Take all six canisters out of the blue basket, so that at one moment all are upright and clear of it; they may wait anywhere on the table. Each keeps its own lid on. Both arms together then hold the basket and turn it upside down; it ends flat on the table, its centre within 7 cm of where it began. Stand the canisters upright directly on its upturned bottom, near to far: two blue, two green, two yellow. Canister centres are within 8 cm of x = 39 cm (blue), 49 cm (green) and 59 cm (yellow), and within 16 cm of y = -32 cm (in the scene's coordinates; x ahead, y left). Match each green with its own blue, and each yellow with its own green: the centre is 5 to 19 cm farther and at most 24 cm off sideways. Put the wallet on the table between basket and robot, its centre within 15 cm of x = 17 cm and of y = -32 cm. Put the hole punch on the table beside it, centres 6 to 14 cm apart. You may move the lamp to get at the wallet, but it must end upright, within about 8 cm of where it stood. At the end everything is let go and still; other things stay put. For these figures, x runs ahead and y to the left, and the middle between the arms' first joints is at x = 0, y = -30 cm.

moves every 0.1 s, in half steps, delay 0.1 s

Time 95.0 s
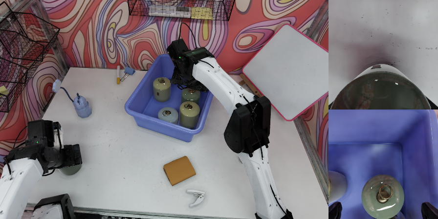C550 R529648407522581554593499464093 L414672336490589544597500523079

R504506502 L497500508
R504504500 L496500506
R502504500
hold
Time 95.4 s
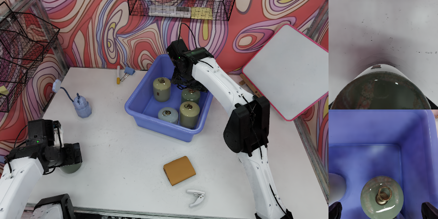C550 R529649407523581554593498462093 L413672338489589545597500523079

hold
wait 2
R500522502494502502500
R502542504488506505500
R502560506484506507500
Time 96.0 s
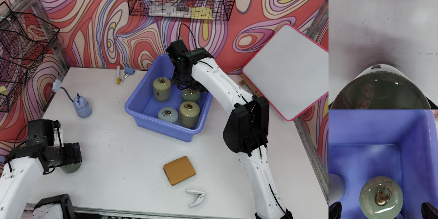C550 R529650408524581553592498462093 L413672338489588545597500523079

R504568502481506509500
R504546498485504509500
R506534500491504511500
R504526500493504511500
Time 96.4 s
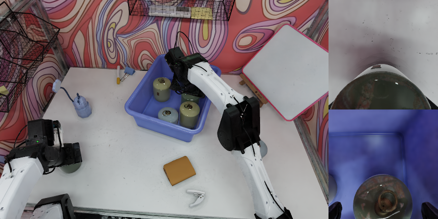C550 R529660408525585546591495460093 L413672338489588545597500523079

R502532500495502510500
R500524500495502508500
R502528500495500508500
R500518502499500508500
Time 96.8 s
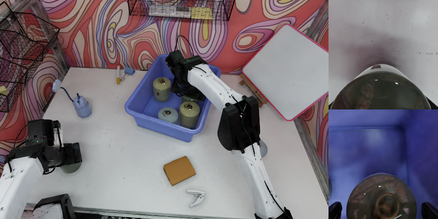C550 R529664407524586544591495459093 L413672338489588545597500523079

R502522502497500508500
R502518502499500508500
R500510506501500508500
R502514504499500508500
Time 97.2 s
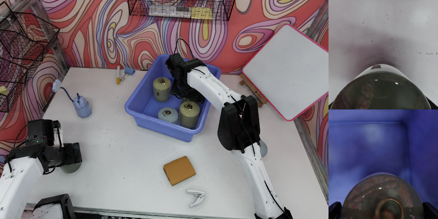C550 R529668407524587543591495459093 L413672338489588545597500523079

R502504504499502508500
R502502502499502508500
R504502502498500506500
R504502500498500506500
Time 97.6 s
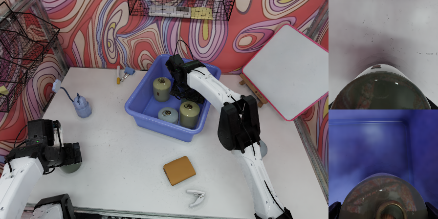C550 R529668408524587543591496459093 L413672338489588545597500523079

R504502502498500506500
R504502500498500506500
hold
R502496500
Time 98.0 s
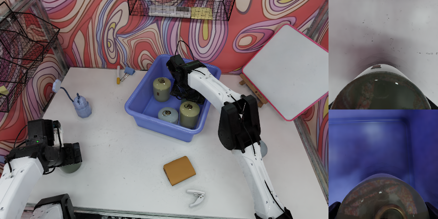C550 R529670408523588542591496458093 L413672338489589545597500523079

R498488500
R496484502
R498484500
R498484500
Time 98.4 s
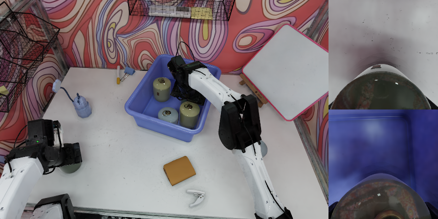C550 R529671408522589541591497458093 L413672338489589545597500523079

R500486500
R500488500
R500494500
hold
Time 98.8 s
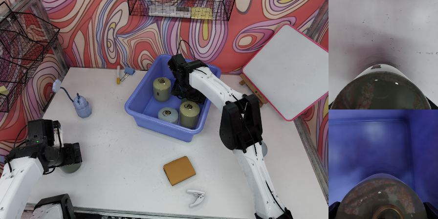C550 R529669408521588542591498458093 L413672338489589545597500523079

hold
hold
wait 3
R500502500500500500475 L500500500500500500515
R500504500500500500475 L500498500500500500515
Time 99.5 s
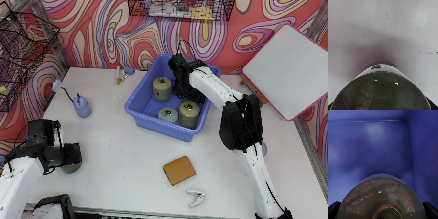C550 R529669408521588542591499458087 L413672338489589545597500523081

R500502500500500500486 L500500500500500500511
R500504500498500500488
R500504500500500500488
R500502500500500500488
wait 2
R500456500506500496490 L502456498
R500408500514500493490 L502410498
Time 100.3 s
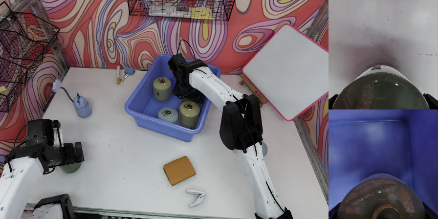C550 R529669408521588542591499458081 L413672338489588546597500523093

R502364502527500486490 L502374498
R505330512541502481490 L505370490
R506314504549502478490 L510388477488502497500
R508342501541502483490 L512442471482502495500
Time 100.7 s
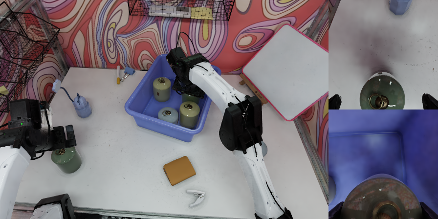C550 R529656408525583549591497458075 L412648342487584553597500524093

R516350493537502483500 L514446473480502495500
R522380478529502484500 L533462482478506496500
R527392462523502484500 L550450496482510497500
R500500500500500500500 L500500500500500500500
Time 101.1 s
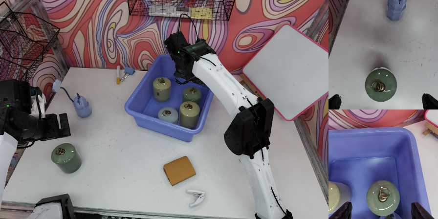C550 R530637407529573562591500458069 L413636341488586550597500523093

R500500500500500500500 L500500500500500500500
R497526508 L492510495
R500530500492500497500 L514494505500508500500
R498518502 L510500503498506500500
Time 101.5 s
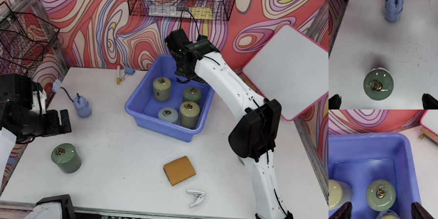C550 R530631404529571564591500459069 L415633342489586550597500522093

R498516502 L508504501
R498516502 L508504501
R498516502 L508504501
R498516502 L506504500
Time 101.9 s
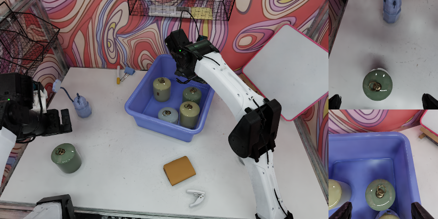C550 R530632404529571564591500459069 L415633342490586550598500521093

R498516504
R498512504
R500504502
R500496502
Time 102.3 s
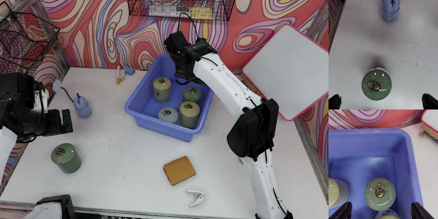C550 R530634404530572562591498459069 L416633342490586549598500520093

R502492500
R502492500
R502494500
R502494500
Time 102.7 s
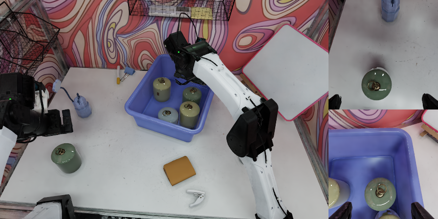C550 R530634404530572562591498459069 L416633342490586549598500520093

R502494500
R502494500
R500496500
R500496500
R500496500
R500496500
R500496500
R500496500
R501520508498502500525
R501546516494502500525
R502570524490504499514
R500594530486504499500
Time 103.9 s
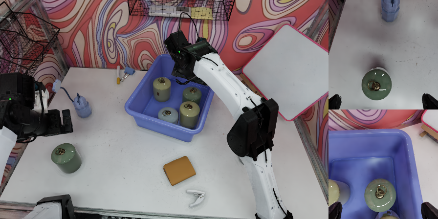C550 R531635405530572563591499458092 L416633342490586549598500520093

R498608526482502499500
R493602521480502503500
R493586513480500507500
R493580509481500509500
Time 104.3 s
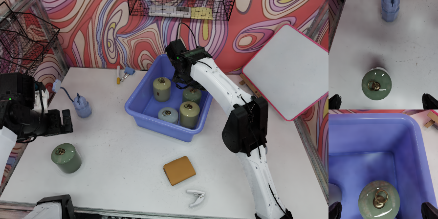C550 R531648409531577556590495457093 L416633342490586549598500520093

R496580500478500508500
R496580496476500508500
R494562494482500505500
R495560492482500503500
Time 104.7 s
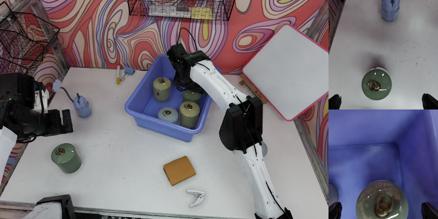C550 R531656410527582550590497457093 L416633342490586549598500520093

R495556492484500503500
R498560494484500503500
R500554494486500501500
R500552494486500501500
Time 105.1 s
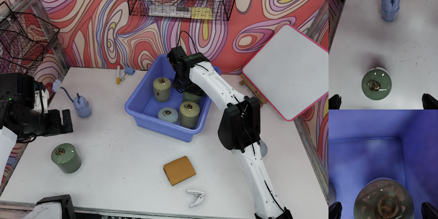C550 R531660410525585547590497457093 L416633342490586549598500520093

R499550492486500501500
R497552492486500501500
R500552494486500501500
R500550494488500501500
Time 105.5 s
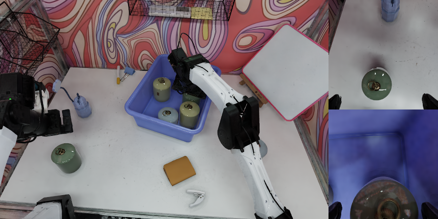C550 R531663410524586545590497457093 L416633342490586549598500520093

R500546494488500499500
R500540494490500499500
R500538494490500499500
R499536492490500499500
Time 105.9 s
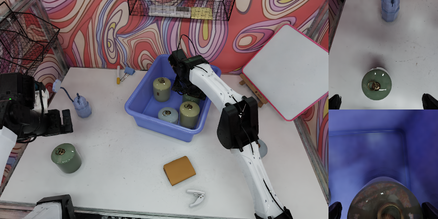C550 R530665410523587543590497457093 L416633342490586549598500520093

R501532492492500499500
R501532492492500499500
R502530494492500497500
R502526494494500496500
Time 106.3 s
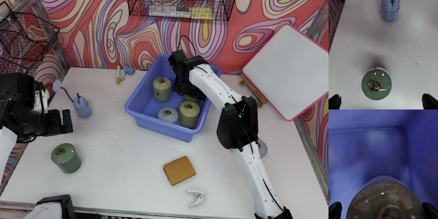C550 R530667410523588542590497457093 L416633342490586549598500520093

R502518494
hold
R500492500
R500490500
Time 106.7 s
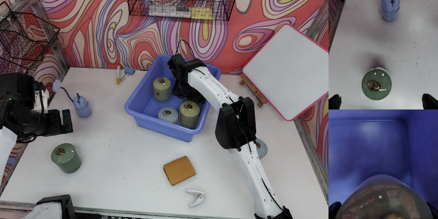C550 R531671409525589539590494457093 L416633342490586549598500520093

R500488500
R500488500
R498486502
R498482504
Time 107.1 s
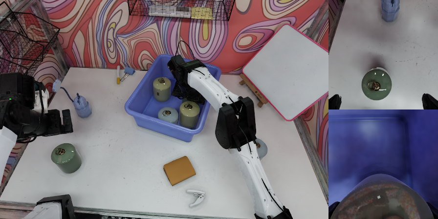C550 R531672409525589538590493457093 L416633342490586549598500520093

R498484504
R498484502
R498484502
R498486502
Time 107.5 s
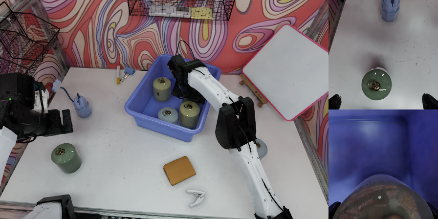C550 R531671409525589539590494457093 L416633342490586549598500520093

R500492502
hold
hold
hold
R500500500500500500473 L525502512498506500500
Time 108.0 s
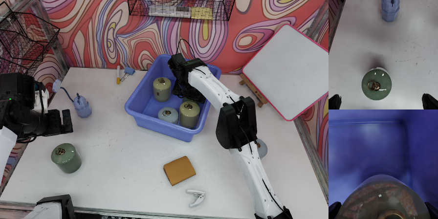C550 R531670409524589540590495457093 L416633342490586549598500520093

R500500500500500500473 L552506522496512500500
R500500500500500500485 L570506531494514500500
R498500500500500500485 L569504535496510502500
R498500500500500500485 L563496540498504502500
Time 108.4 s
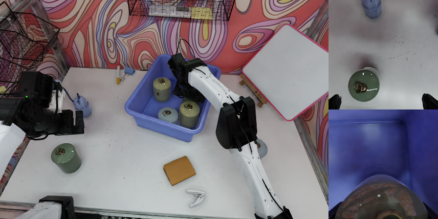C550 R531670409524589540590494457082 L426636345496589546600500507093

R498500500 L563490542502504502500
R498468502508500497490 L555484538504500502500
R496438502518500493490 L547486535504500502500
R496410506525500490490 L540488533504500502500
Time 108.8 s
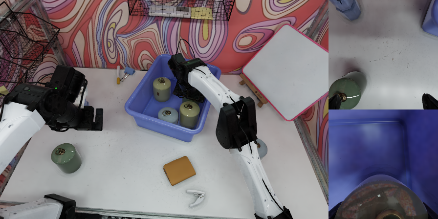C550 R531670409525589539590494457082 L438638350499591542600502498093

R501412508525500490490 L522486524504496500500
R499392508529500490490 L526486524504498500500
R501384510531500488490 L532486526504500500500
R501378510535502485490 L544490529502504500500
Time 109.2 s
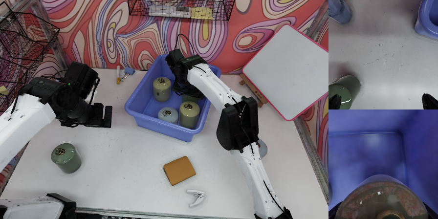C550 R530663409526585545590495457082 L443638352500591540600502496093

R503396510529502488490 L530490524
R506388502529500488490 L528490524504500502500
R512380493529500488490 L534488526504502502500
R515368487531502486490 L544490531502504500500
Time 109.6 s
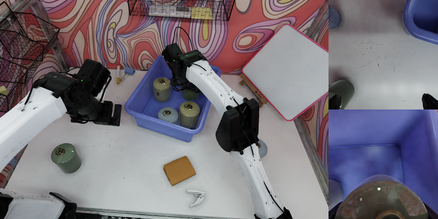C550 R528651409530579554590495457082 L451639355502592539599502490093

R520370472529502488490 L557494536500506500500
R523380460525502488490 L563496538498508500500
R522414470519502489490 L546492529
R526424468517502491490 L550494528500506500500
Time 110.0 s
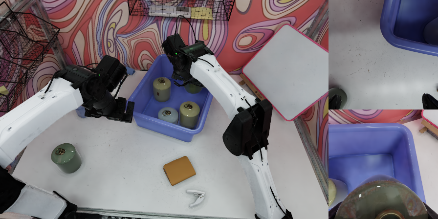C550 R530636404531573561590496458082 L460640360504593536598503483093

R529436462514502493490 L556494528498508500500
R538442447510502493490 L573496535496512500500
R542434445512502497490 L577502535494514500500
R550436446512504499490 L572504531492514501500
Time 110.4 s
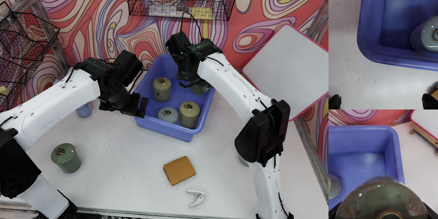C550 R534630396533573560590494458082 L471640365506593535597503476093

R557446450512504501490 L574504527492514501500
R565466457508504501490 L574502527490516501500
R567482461506504502490 L574504525490518503500
R574490469504504504490 L572506525488518503500
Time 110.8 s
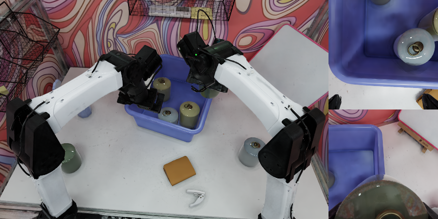C550 R543624385533573560590494457082 L484641371509594532595502468093

R572496471502502506490 L572510523488518505500
R568498471502500506490 L570512521488520505500
R564498469503500508490 L570514519486520505500
R562500469503498508490 L549538509481516509500
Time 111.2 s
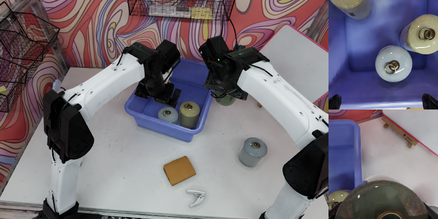C550 R554625378534575557589494454082 L496641377512595529592501461093

R562502471500498506490 L528560500475512512500
R562504471500498506490 L503556488475506514500
R562506471500498506490 L493536484483504511500
R562508471498496506490 L491510487490502507500
